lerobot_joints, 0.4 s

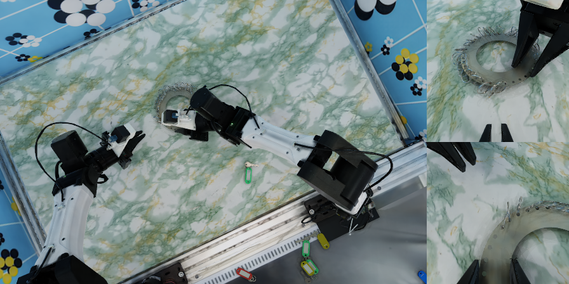R joints 32 123 72 4 -28 -19, 399 34 25, 27 71 -65, 90 -43 -9, 27. L joints -2 118 69 -15 56 57, 418 146 54, 20 -83 -51, -97 -26 4, 8. Camera 281 -23 815, 4 -2 -100, -42 -91 0
{"right_j1.pos": 31.9, "right_j2.pos": 122.6, "right_j3.pos": 72.0, "right_j4.pos": 4.1, "right_j5.pos": -27.5, "right_j6.pos": -19.2, "right_grip.pos": 30, "left_j1.pos": -2.3, "left_j2.pos": 117.7, "left_j3.pos": 69.3, "left_j4.pos": -15.1, "left_j5.pos": 55.8, "left_j6.pos": 57.0, "left_grip.pos": 9}

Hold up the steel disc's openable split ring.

{"right_j1.pos": 32.1, "right_j2.pos": 119.3, "right_j3.pos": 71.8, "right_j4.pos": 4.7, "right_j5.pos": -30.0, "right_j6.pos": -18.0, "right_grip.pos": 0, "left_j1.pos": -2.4, "left_j2.pos": 116.2, "left_j3.pos": 67.9, "left_j4.pos": -14.2, "left_j5.pos": 55.5, "left_j6.pos": 56.7, "left_grip.pos": 9}
